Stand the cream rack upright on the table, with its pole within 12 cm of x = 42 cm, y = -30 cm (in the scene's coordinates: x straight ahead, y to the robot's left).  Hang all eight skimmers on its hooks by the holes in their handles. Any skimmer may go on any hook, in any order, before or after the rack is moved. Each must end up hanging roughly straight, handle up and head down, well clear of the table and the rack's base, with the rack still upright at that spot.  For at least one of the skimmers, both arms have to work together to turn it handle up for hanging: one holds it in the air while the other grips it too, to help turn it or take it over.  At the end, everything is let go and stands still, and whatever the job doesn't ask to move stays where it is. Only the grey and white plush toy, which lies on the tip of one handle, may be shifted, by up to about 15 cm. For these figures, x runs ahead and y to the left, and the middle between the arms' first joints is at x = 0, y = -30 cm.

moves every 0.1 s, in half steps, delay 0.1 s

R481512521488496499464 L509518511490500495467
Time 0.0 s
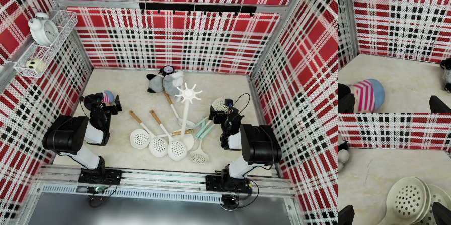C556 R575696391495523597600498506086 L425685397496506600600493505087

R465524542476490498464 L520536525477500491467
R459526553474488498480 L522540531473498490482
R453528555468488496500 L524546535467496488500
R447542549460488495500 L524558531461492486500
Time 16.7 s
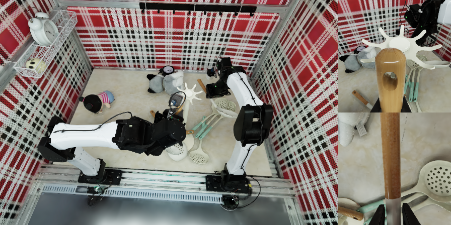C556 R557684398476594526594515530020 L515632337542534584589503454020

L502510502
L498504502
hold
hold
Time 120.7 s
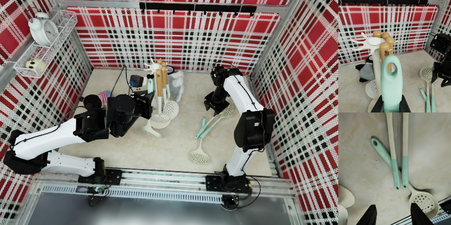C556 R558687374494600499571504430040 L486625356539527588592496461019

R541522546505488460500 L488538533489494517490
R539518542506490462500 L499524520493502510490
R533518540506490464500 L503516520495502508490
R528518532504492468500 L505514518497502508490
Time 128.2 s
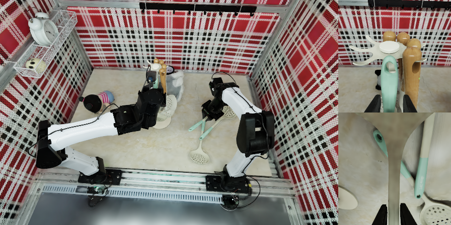C556 R550696370471596505563523426015 L490632369512517598599499488030

R433440456487518545490 L414518463502522494525
R437442460488516539490 L419528479502526496514
R435434460490514539490 L443524486508532498500
R431426460493512541490 L467520486514538501500
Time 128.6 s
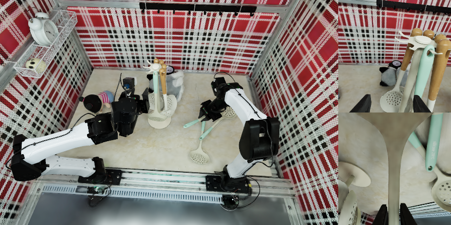C556 R541688365453588505550531419015 L472633364520512597598491481054

R432426462494510538490 L485522483516542503500
R432420462494510538490 L503516480520542505500
R432418464492510539490 L518506473524544504500
R434416466492508539490 L526504470526542504500
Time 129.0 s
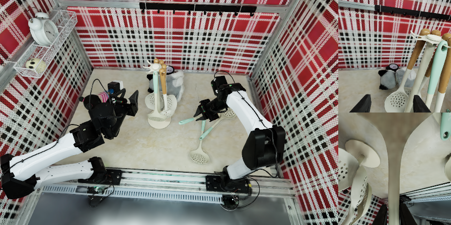C556 R533678360440580506541537417015 L467635362533503594594491467054

R436410468493508541490 L532500468526542504500
R438402470493506543490 L538498466528540504500
R438396472495506542490 L542496463528540504500
R440390472495504542490 L547494457528540504500
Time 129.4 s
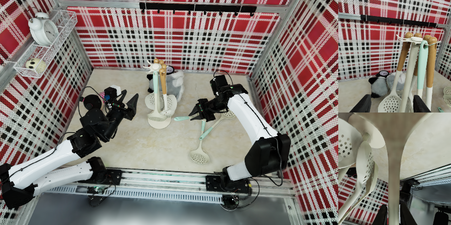C556 R526668356428569506531540413015 L469635359547493588588495453054

R442388468493502543490 L549492455528540504500
R446388467493500543490 L551490453528540502500
R450388463493498543490 L555490448530542502500
R451386459491496543490 L559490444530542502500
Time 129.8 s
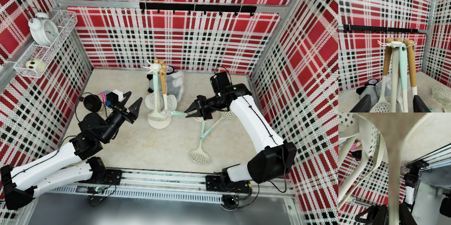C556 R521657352420559506523540411015 L474634355557485580581500442054

R457394461492494539490 L555490446528538502500
R461398460492492537490 L562492438530542500500
R467404460492492535490 L568494432534546500500
R474422470496492528490 L571498423536550500500
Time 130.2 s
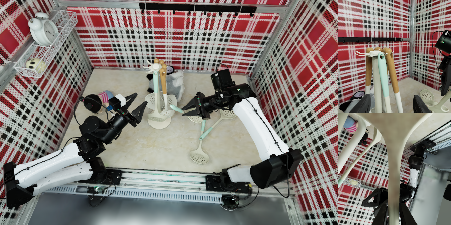C556 R516646347412547502517537409015 L482632348571474565569507428054

R481440479499492522490 L565494422538548498500
R485454487503492516490 L546492433532538496500
R487462491505494514490 L536492436530534496500
R487464491505494512490 L528494440528530496500
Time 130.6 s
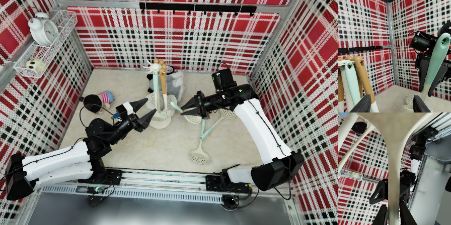C556 R515643346410544501516536408015 L489631342579466551558514420054

R487466491507494512490 L526500442526530496500
R490470493507494510490 L527508448524526499500
R494480494504496508490 L521508457520522501500
R498488496 L515508459518520501500
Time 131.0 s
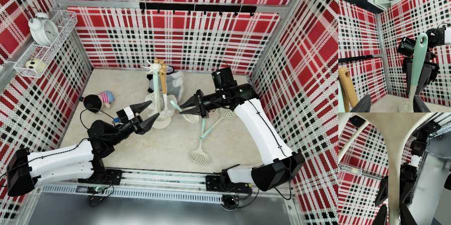C556 R514639345408540500517538409015 L492630338583460540550520416054

R500496498 L513510459516518501500
L513512459516518501500
L516516461516516501500
L514518463514516503500
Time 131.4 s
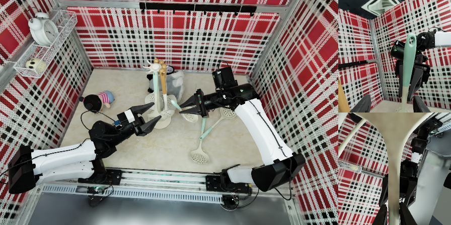C556 R514639345408539500517539409015 L493629335583456533546523414054

L512520469512514503500
L508518473508510505500
L505516478508508503500
L505516480506508506500
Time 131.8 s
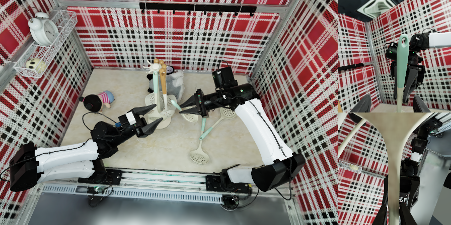C556 R514639345408539500517539409015 L495629334584456530544525414054

L503518482506506506500
L505520482504506506500
L503516484504506506500
L501508488504504502500
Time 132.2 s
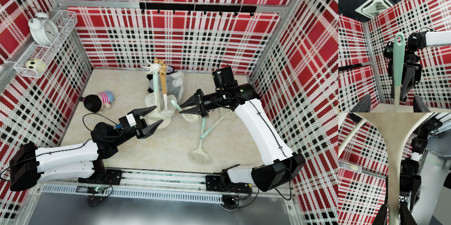C556 R514639345408539500517539409015 L495631332586457528542527413054

L500502494
hold
hold
hold
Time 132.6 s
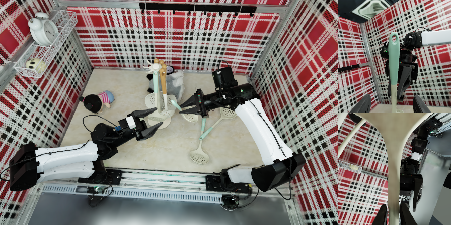C556 R514639345408539500517539409015 L495632331586456526541528413054

hold
hold
hold
hold
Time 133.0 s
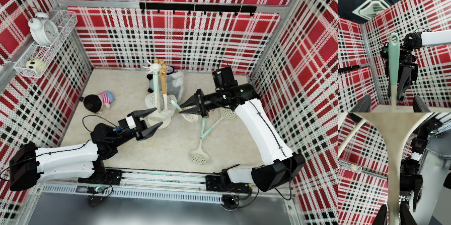C556 R514639345408539500517539409015 L495631331586456526541528413054

L532482504496486494496
L563460508491474487500
L575440519493468482500
L563426544493462480500
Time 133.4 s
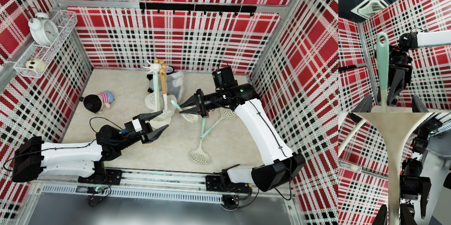C556 R514639345408539500517539409015 L508631328586458530543526413051

L529422552497466478500
L511420547499474478500
L502444530499482486500
L499466520500488492500
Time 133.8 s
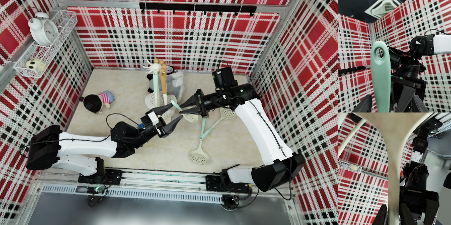C556 R514639345408539499517539409015 L512623334578452540554522419051

L495478514500492494500
L497482510500494496500
L497482508500496496500
L497482508500496496500
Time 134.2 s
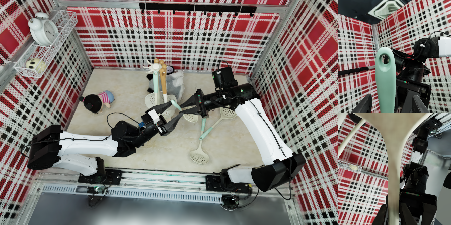C556 R514639345408539499517539409015 L512623335578452541555522420051

L499484508
L500490506
L500498504
hold
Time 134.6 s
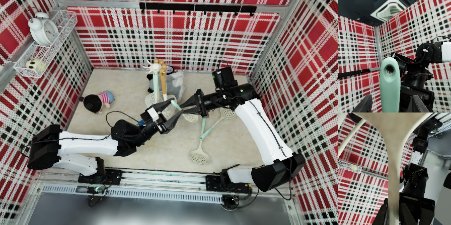C556 R514639345408539500517539409015 L512620335576450541557520420051

hold
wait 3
L502502500500500500460
L502502500500500500460
L500502500500500500467
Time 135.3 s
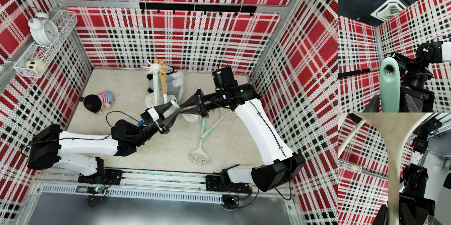C556 R514639345408539500517539410015 L512620335576450542557520420019

L502502498500500500482
L502502498500500500482
L502502498500500500482
R500500500500500500527
R500500500500500500527
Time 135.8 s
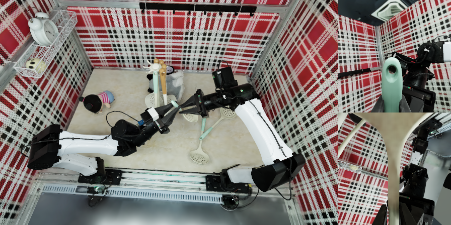C556 R514639345408539500517539410029 L512621335576451542557520420019

R500500500500500500521
L496494498
L494492498
L494492498
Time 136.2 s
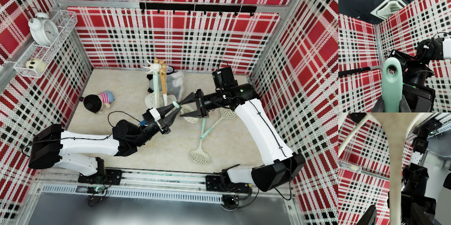C556 R514639345408539500517539410040 L513622336577452542557521420019

R516498505502502498500 L494492498
R535496510502502496500 L494492498
R557504520507504486500 L475506488500502500490
R570522528507504478500 L456522475498502502490
R572550530506500466514 L463524486487502513490
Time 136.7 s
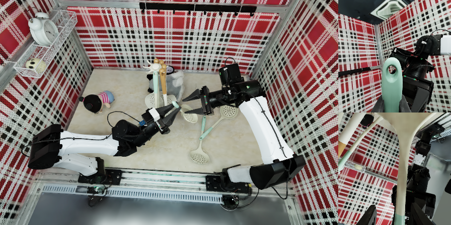C556 R522636349410544507515545412043 L508622334577452542557520420019

R572572528507500457514 L486522503475502524490
R551564515504496464508 L507518516475502524490
R551568515505496460500 L520518525468502528490
R556570523509496455500 L524516531462500532490
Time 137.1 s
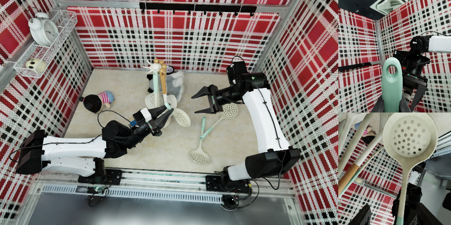C556 R529643352418556510521546414054 L507622334580460545555518418019

R547560521506498464500 L518512527468500526490
R554566525505496460500 L496512524466496526490
R558570526503494456500 L481526521462494528490
R552562523502496462500 L481526517468494526490
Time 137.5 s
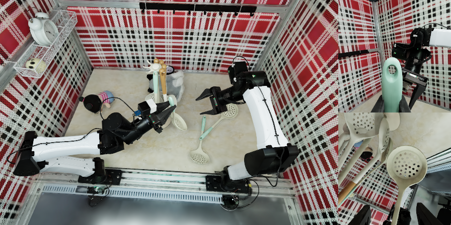C556 R536650356429569513531547417054 L507621336584478550553513416019

R558566522501494460500 L463526516465492524490
R564572522503494456500 L449536515464488526490
R557566518500494462500 L453536513467490524490
R559578520499492460500 L439534520469486524490
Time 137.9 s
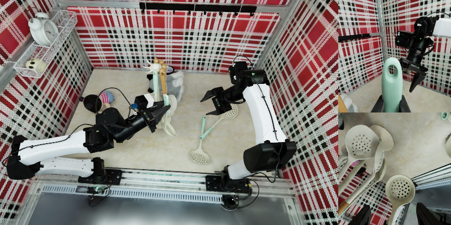C556 R544657360444581516542544421054 L500623337583495555556507417019

R564586522497492458500 L430538530470482526490
R559582518498492460500 L436538530472482526490
R560580522498492460500 L432530538473482524490
R558580524499492460500 L433528546473482524490
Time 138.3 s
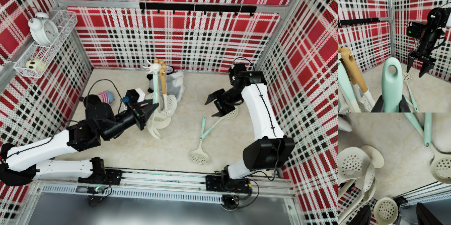C556 R552665363457589516551538423054 L489625343576510564564505423019

R558582524498492460500 L431528552473482524490
R558582528497492458500 L439526552473488520490
R556580533497492456500 L449524551473492518490
R552576531497492458500 L459520549475496514490
